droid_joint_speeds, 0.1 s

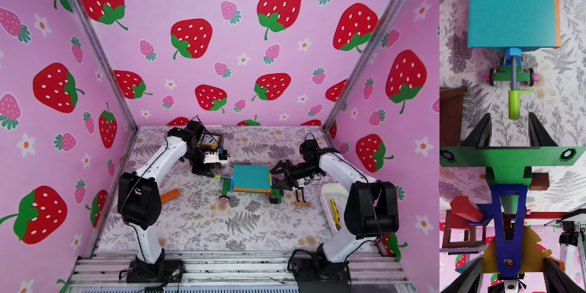R joints 3 96 68 -58 -51 99, 307 -160 145, 4 79 -62, -100 8 3, 67. L joints -20 106 96 -69 29 72, 336 95 169, -4 -50 -86, -100 9 0, 40. Camera -122 61 885, 64 0 -77, -1 -100 -1

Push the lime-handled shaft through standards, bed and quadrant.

[0.00, 0.00, 0.00, 0.00, 0.00, 0.00, 0.71, 0.00, -0.01, -0.01, 0.00, 0.00, 0.00, 0.57]
